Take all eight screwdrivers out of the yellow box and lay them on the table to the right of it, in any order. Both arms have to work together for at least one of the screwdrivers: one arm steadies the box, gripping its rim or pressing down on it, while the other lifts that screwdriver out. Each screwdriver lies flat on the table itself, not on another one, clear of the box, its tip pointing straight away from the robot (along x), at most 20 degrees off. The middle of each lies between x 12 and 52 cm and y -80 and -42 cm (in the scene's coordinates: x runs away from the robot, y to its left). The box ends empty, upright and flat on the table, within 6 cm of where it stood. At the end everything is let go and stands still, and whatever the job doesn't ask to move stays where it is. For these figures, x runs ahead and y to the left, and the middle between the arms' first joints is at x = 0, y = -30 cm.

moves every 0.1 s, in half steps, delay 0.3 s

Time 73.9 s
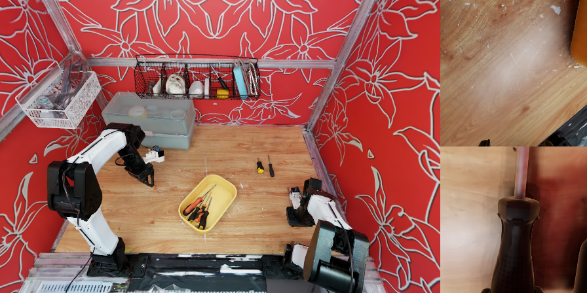C549 R581713335500599511600500500032 L434684363527594478576465445035

R501414507
R493400507
R482398500499502501500
R463406495496506504500
R449416495493508504500
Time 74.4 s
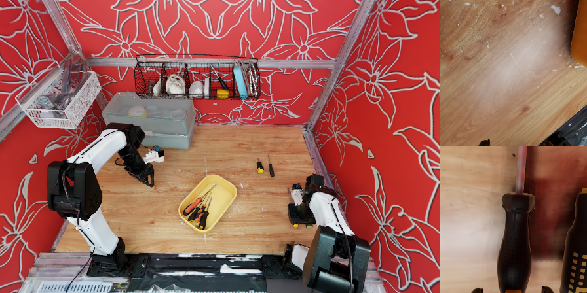C549 R581705336501599512600499500039 L434684363527594478576465445035

R432432494493512504500
R425442495491516502500
R446460494494518503500
R446472500496522501500
R440478505496522501500
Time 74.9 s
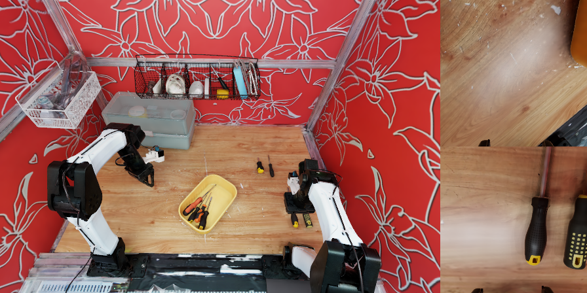C549 R572690339499599511600500503039 L434684363527594478576465445035

R429478511497518500500
R424476517499520501500
R423478519501524501500
R418480520500524500500
R444482516503522500500
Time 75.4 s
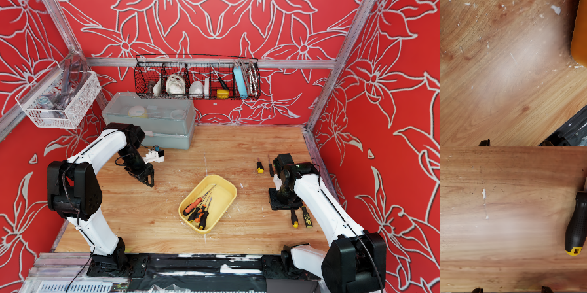C549 R558687340500600506600500500039 L434684363527594478576465445035

R444480518503522500500
R438480521504520502500
R419478524501518501500
R438482518503516503500
R438482518503518503500
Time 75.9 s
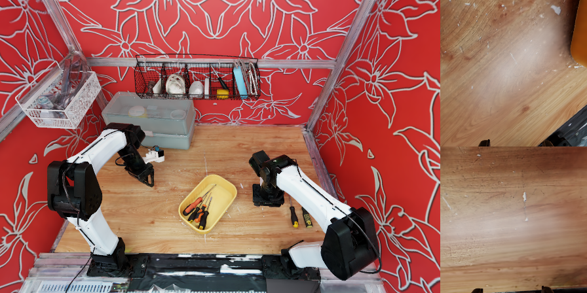C549 R544686342501600503600499492039 L434684363527594478576465445035

R433480518503516503500
R414480521500514503500
R436482515501512501500
R438484512499516501500
R434482511499516501500
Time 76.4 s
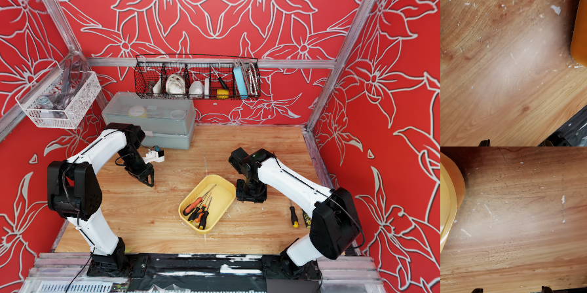C549 R528686346501600502599499487039 L434684363527594478576465445035

R417480516497514503500
R413482514497514503500
R416482511496514501500
R436484507496514501500
R440486503496512501500
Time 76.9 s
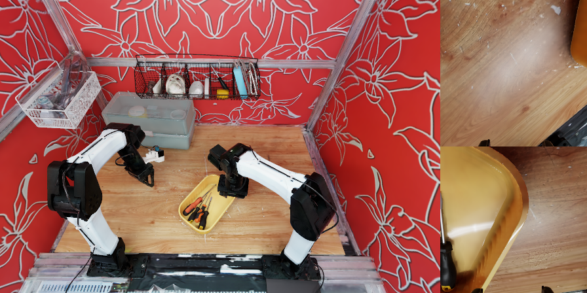C549 R514685350501600502598499482039 L434684363527594478576465445035

R443488503494512500500
R443496503494508500500
R449508500496506501500
R475508493496506498500
R485512492
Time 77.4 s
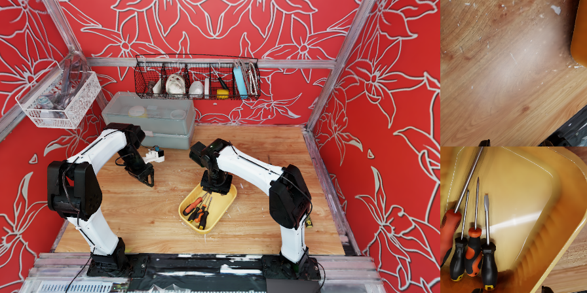C549 R500685353500600501597500477039 L434684363527594478576465445035

R486514496
R485518498
R489522497
R492524494
R495522494
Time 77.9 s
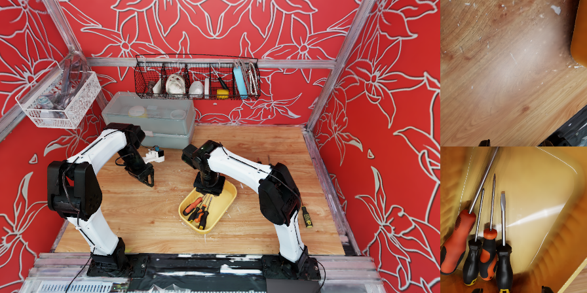C549 R495688353501600500597499476039 L434684363527594478576465445035

R495520494
R496520496
R496518496
R496512496
R496506496
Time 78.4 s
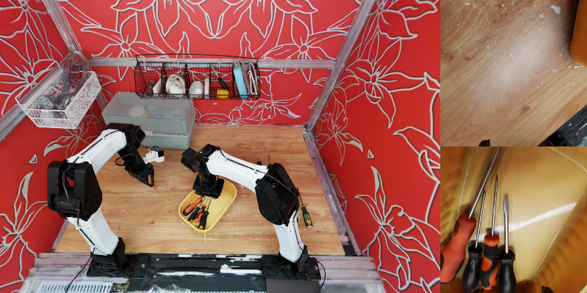C549 R494693353501600500597499475039 L434684363527594478576465445035

R496502496
R497502494
R497502494
R497502494
R500502494
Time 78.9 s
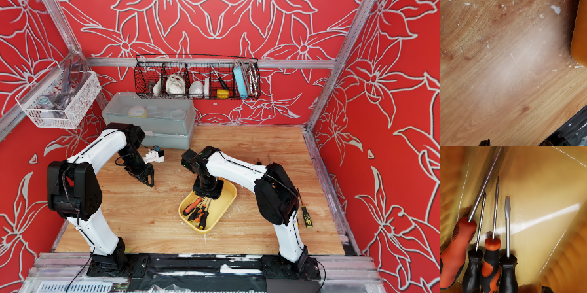C549 R493694353501600500597499475039 L434684363527594478576465445035

R500500497
hold
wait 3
R501508501501500499475
R503516506504500499475
R504530510509498498486
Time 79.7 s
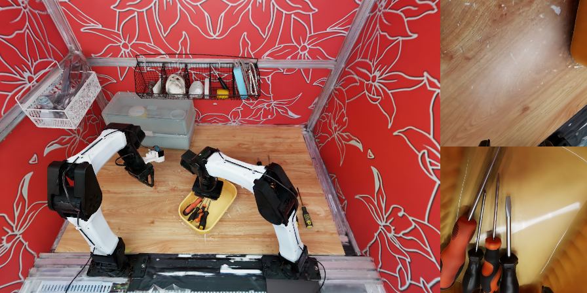C549 R493694352501600499597499475039 L434684363527594478576465445035

R505540514516498497500
R500544518519498497500
R496542522521498497500
R493540525520498501500
R495542524516500499500
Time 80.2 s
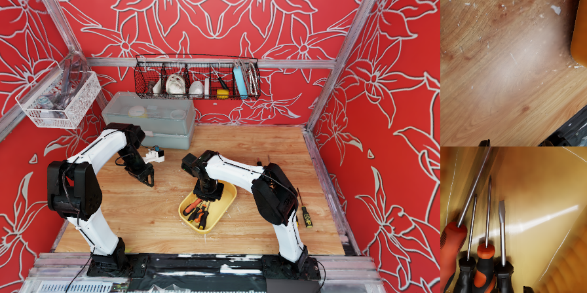C549 R495700351503600501597497475014 L434684363527594478576465445035

R496530520511500501500
R495524518510500502500
R496520514510500502500
R498520513508500500500
R499522511507500499500
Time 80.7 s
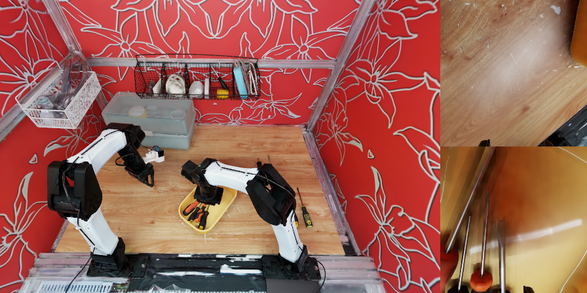C549 R494707353504600506597498476014 L434684363527594478576465445035

R498522513507500499500
R501524510506500500500
R500518508
R500516508
R498518510
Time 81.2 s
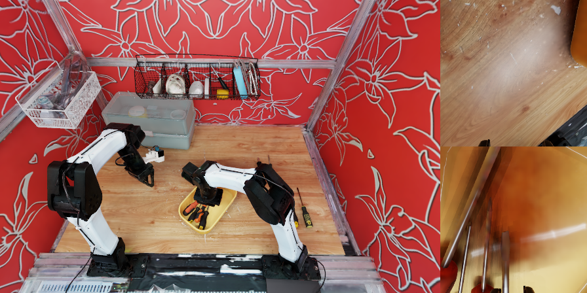C549 R494710353503600507597499476014 L434684363527594478576465445035

R500516508
R501514507
R501508507
R501504507
R501504507
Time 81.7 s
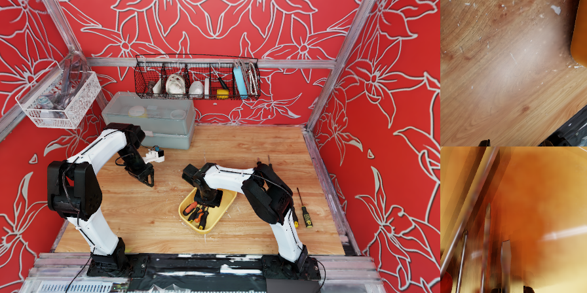C549 R494713354503600507597499476014 L434684363527594478576465445035

R503504506
R503502506
R503502506
R501500504
hold
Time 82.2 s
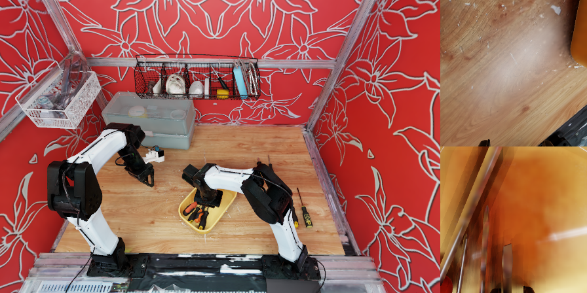C549 R494713354503600508597499476014 L434684363527594478576465445035

hold
hold
hold
R500498500500500500486
R500498500500500500486
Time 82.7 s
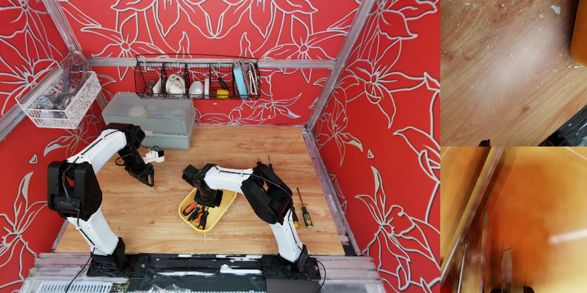C549 R494713355503600509597499476014 L434684363527594478576465445035

R501498499499500499495
hold
hold
hold
hold
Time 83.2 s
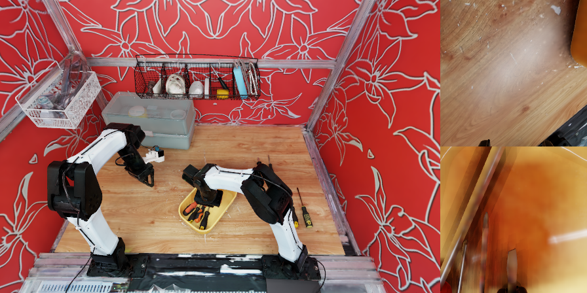C549 R494713355503600509597499475005 L434684363527594478576465445035

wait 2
R496498501
R494498503
R494498503
R494498503
R496498501
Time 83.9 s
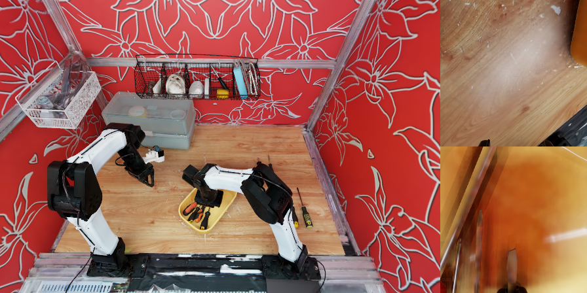C549 R494714354504600509597498475005 L434684363527594478576465445035

hold
R497492503
R497486506
R498476510
R501468513
R505458517
R508450517
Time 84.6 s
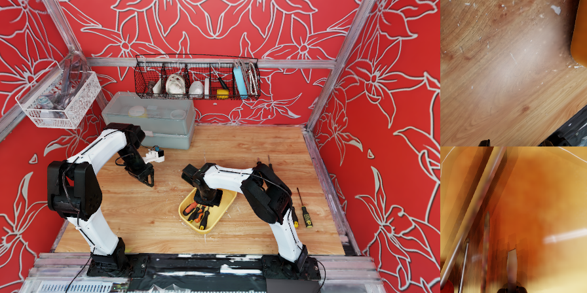C549 R493712355504600509597499475005 L434684363527594478576465445035

R512442519
R515436516
R515432508
R515430502
R528428499
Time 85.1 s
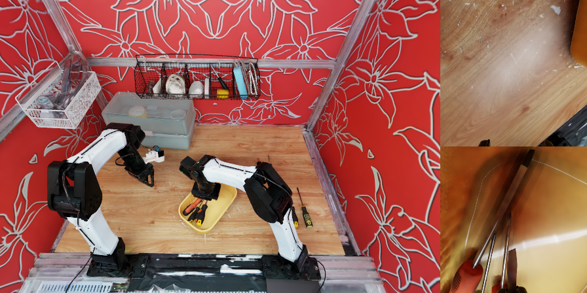C549 R491704359502599510597500475005 L434684363527594478576465445035

R541424498
R561428499
R571428501
R585438501503496503496
R594458499503492503496
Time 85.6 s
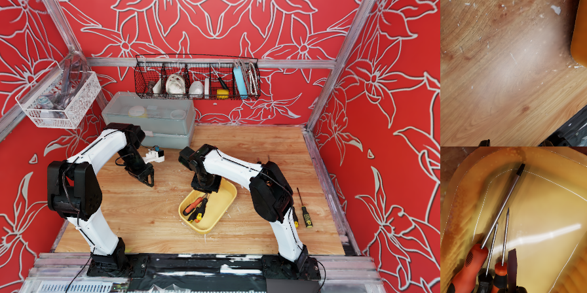C549 R494693360505600508597497475005 L434684363527594478576465445035

R575480494500492500496
R571492498500490503496
R572498502501488504496
R582498501501488504496
R586492509505486506496
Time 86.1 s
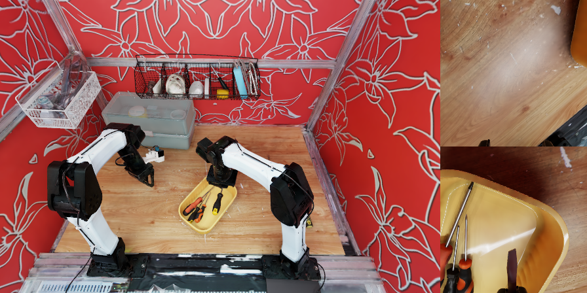C549 R508686361505600508597497476005 L434684363527594478576465445035

R582492510507484507496
R585498507505482506496
R562496506505484506496
R562498506505484506496
R566500505505482506496
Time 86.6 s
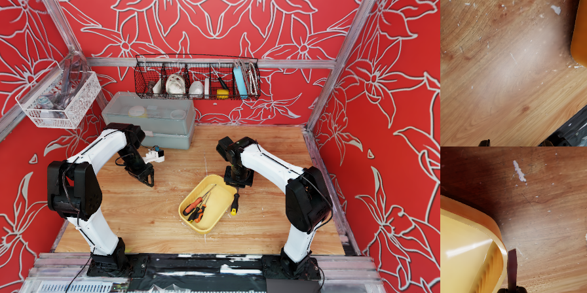C549 R525688361505600507598497480005 L434684363527594478576465445035

R582502504505484506496
R565498503504486504496
R562500503505484506496
R565504503504482504496
R578508500504482504496
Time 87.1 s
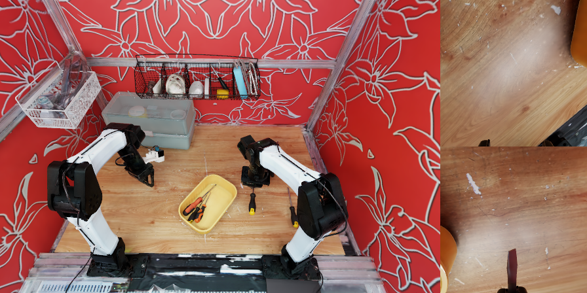C549 R540689363504600507599497484005 L434684363527594478576465445035

R582518504506482503496
R576526504507480505496
R554524503507482505496
R545536505507482505496
R539548508510480505496
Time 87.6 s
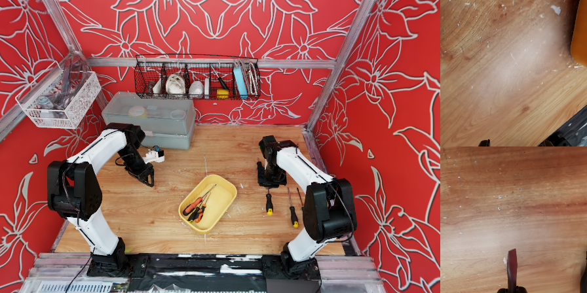C549 R556692363503600506599497490005 L434684363527594478576465445035

R531540507508484506496
R524548508508488503496
R512548513508490503496
R510558508507492505496
R508544506504496504496
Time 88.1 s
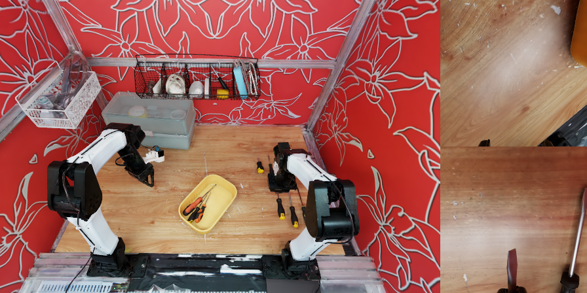C549 R566700363502600506600498496005 L434684363527594478576465445035

R505536506507496505496
R502530509507498505496
R501534504504498504496
R501532501
R500528500
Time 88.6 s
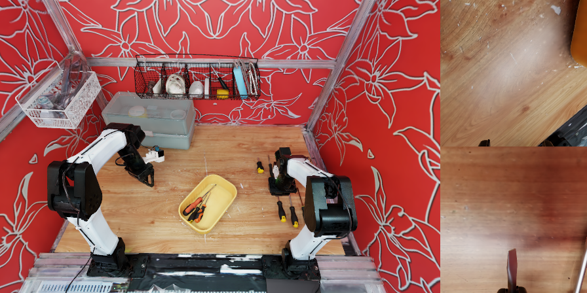C549 R567707364502600507600498500005 L434684363527594478576465445035

R501524499
R500524497
R500526497
R500522497
R502516496
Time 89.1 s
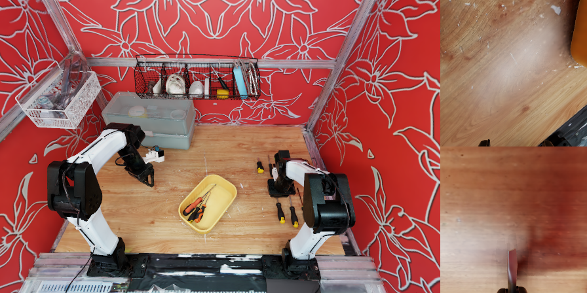C549 R567712364502600508600498500005 L434684363527594478576465445035

R502510496
R500508494
R499508493
R500508492
R500506494
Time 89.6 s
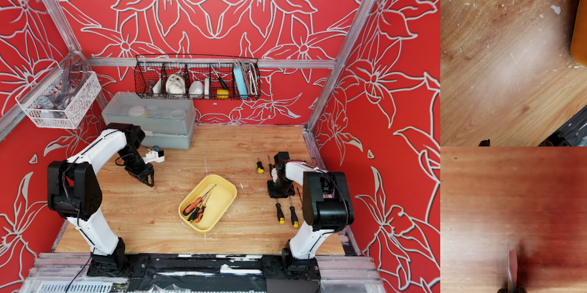C549 R567714365502600508600498500005 L434684363527594478576465445035

R500504494
R500504494
R500504497
R499504496
R500504494
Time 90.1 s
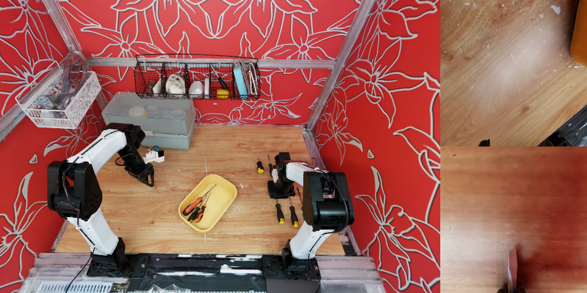C549 R567715364500600508600500500005 L434684363527594478576465445035

R502500496500500500514
R500496497500500500514
R500480497500500500512
R497462497
R497434500
R497408506
R488388511506502500500
R479382503504504502500
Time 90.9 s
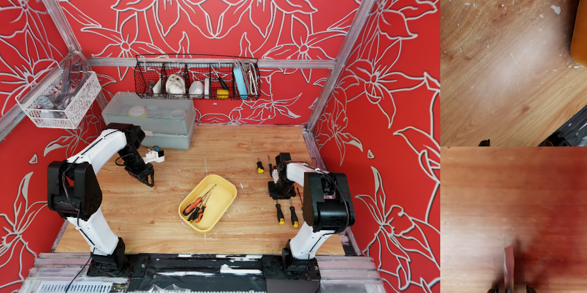C549 R568713363500600507600500500018 L434684363527594478576465445035

R462394491500510503500
R447404483498512504500
R429424478497516506500
R420436478498520504500
R436452483500520506500
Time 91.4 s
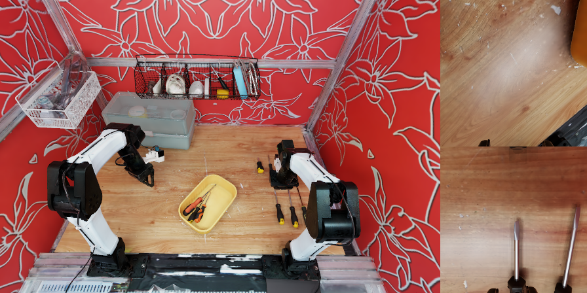C549 R564694366500599512600501499018 L434684363527594478576465445035

R434462487501522504500
R430466491504522504500
R417466494507522505500
R411470497507522505500
R414474497507526505500
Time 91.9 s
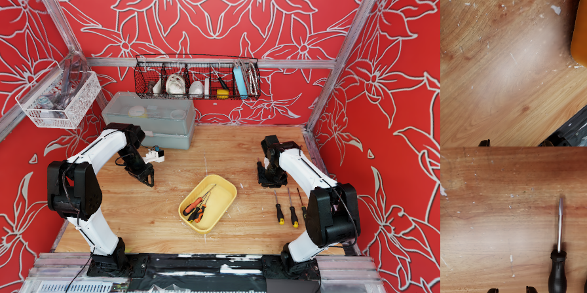C549 R551689363497600509600503493018 L434684363527594478576465445035

R414478500506528503500
R436484501504524502500
R436484504506524500500
R432482502506524500500
R416480503507524502500
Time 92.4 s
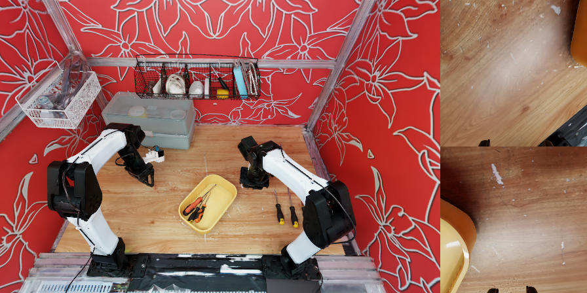C549 R533686360495599510599507487018 L434684363527594478576465445035

R433482504507520502500
R436484504506522500500
R433484504507524499500
R426482505508522500500
R418484499507520502500
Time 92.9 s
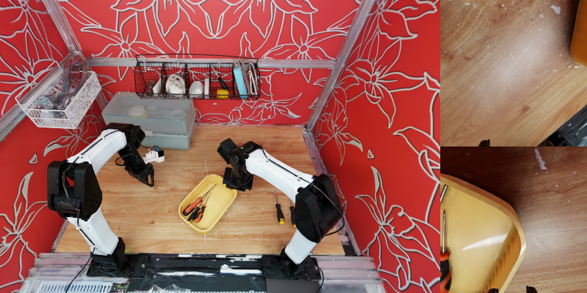C549 R518685358494599511597509478018 L434684363527594478576465445035

R421484499507522502500
R446486506507520499500
R455498503506516497500
R460506504506514497500
R468504507506510497500
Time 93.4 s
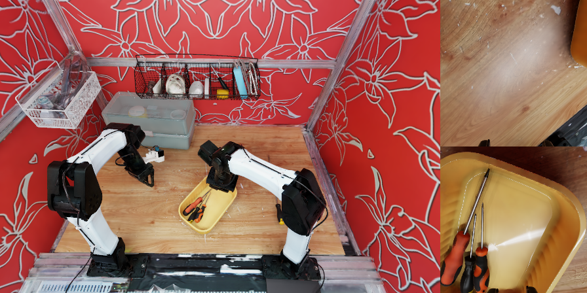C549 R501685357493599513595511470018 L434684363527594478576465445035

R473512506506508497500
R478514509507506499500
R480516510508506500500
R481520509507504499500
R487522506507504496500
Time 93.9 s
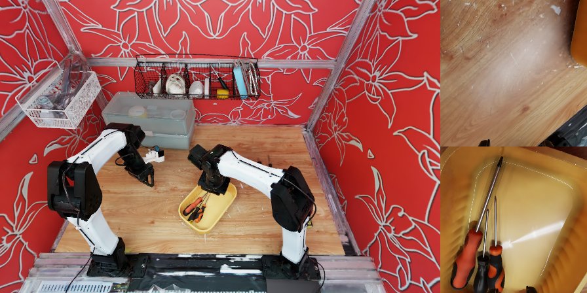C549 R497688356494599512594509466018 L434684363527594478576465445035

R491522505507504496500
R493522504507504496500
R494520505506502497500
R493520507506502497500
R494514505504502496500
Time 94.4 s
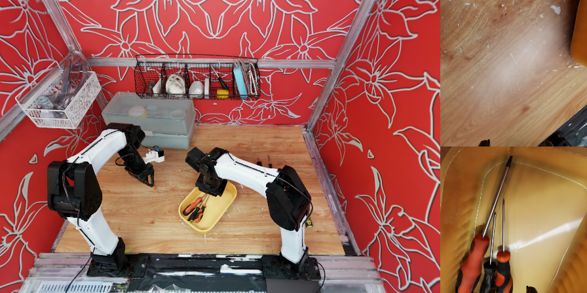C549 R495692357494599514593511465018 L434684363527594478576465445035

R496510504504502496500
R497506503504502496500
R497502503504502496500
R497502503504502496500
R500502503504502496500
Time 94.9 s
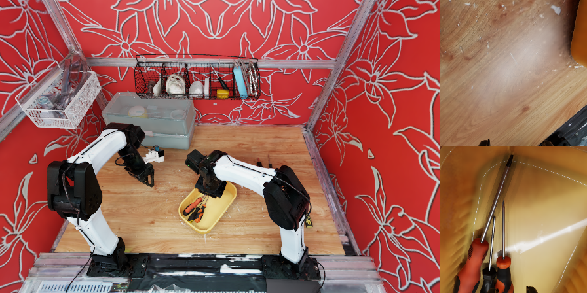C549 R494694357493599514593511465018 L434684363527594478576465445035

R500502503504502496500
hold
hold
hold
hold
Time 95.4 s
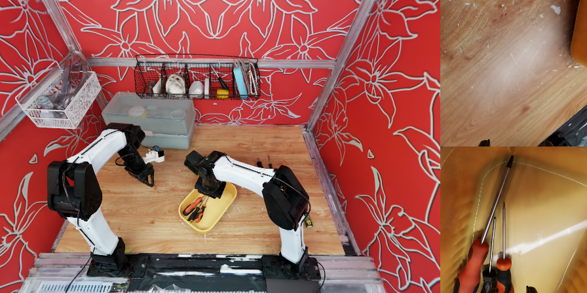C549 R494694357495599515593510465018 L434684363527594478576465445035

hold
hold
R494506500500500500493
R490516498501500501493
R487528498
R486538496
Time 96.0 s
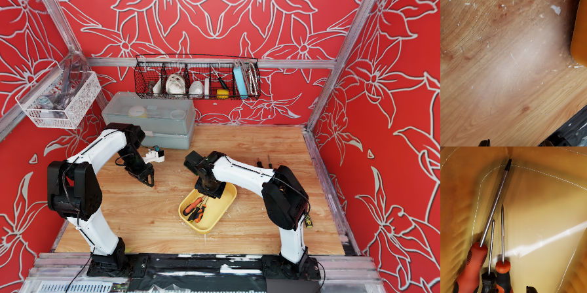C549 R494695358496599516593510465016 L434684363527594478576465445035

R489546497500498500500
R490550498
R491548502
R493546504
R496532504
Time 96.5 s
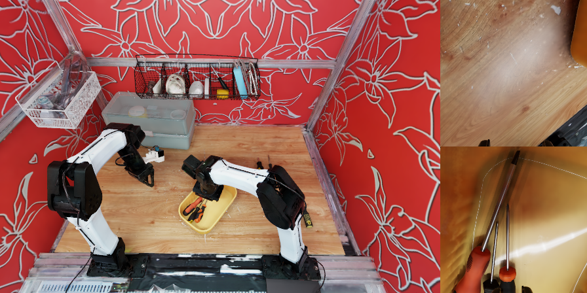C549 R492700357495599516593510465012 L434684363527594478576465445035

R497526503
R497522503
R499524501
R501528499
R503528497
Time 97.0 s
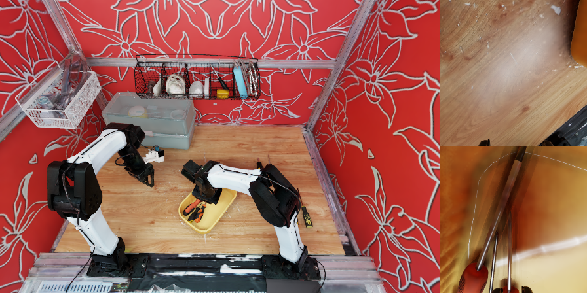C549 R490707358495598517593511466012 L434684363527594478576465445035

R501526499
R501520499
R501520499
R503522497
R504520496
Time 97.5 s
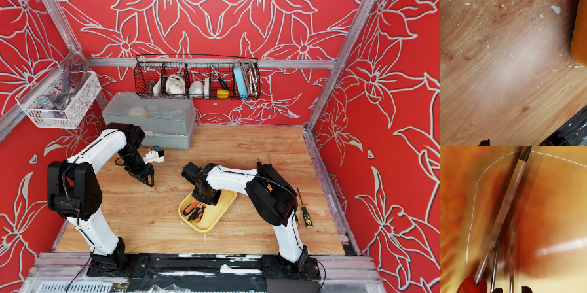C549 R490710358495598517593511466012 L434684363527594478576465445035

R504516496
R504510496
R504506496
R504506496
R506506495
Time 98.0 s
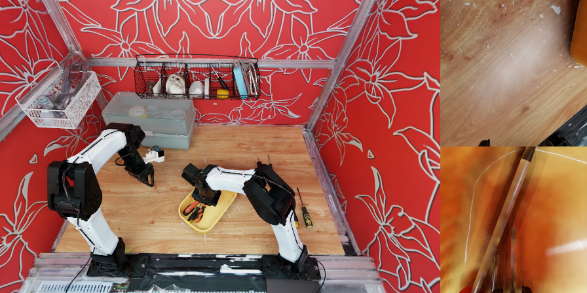C549 R489713358494598517593511466012 L434684363527594478576465445035

R506506495
R504506496
hold
hold
hold
R500500500499500499488
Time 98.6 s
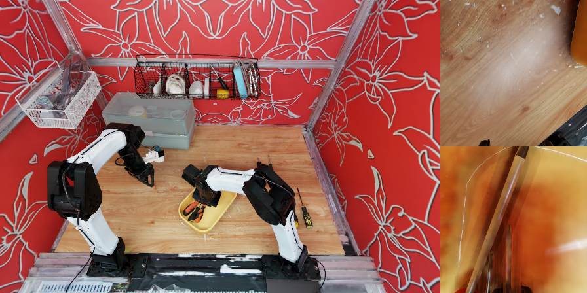C549 R490713358495598517593511466012 L434684363527594478576465445035

R500500500500500500488
hold
hold
hold
hold
hold
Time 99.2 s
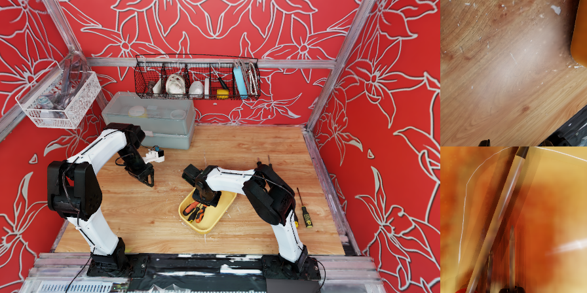C549 R490713358495598517593511466003 L434684363527594478576465445035

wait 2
R500494500
R500488500
R500476500
R499464501
R499446501
R494430505
R491416505
R494404505504500504498
R496394504504500504498
R497390503505500506498
R508390509504500504498
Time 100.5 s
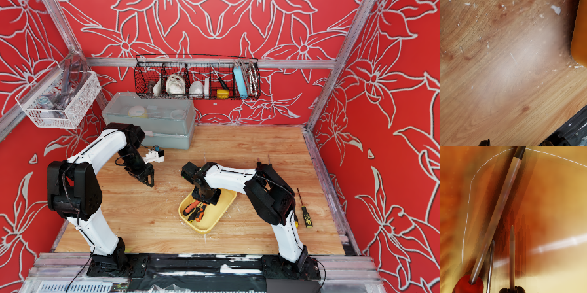C549 R490708358498599515594508465003 L434684363527594478576465445035

R518392514
R533402527
R545410538
R561430553501496501498
R565442560503492503498
